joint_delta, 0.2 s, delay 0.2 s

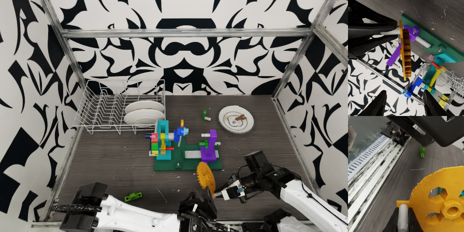R joints 24 53 30 -41 -56 -82, 109 -103 137, -12 85 -52, 90 31 31, 12. L joints -99 92 72 -56 -63 64, 91 -27 206, 86 -24 -46, -7 82 -57, 49. Camera -125 73 887, 63 -2 -78, -1 -100 1

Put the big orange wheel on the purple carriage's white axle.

R508493504513475485488 L500501502500498495501
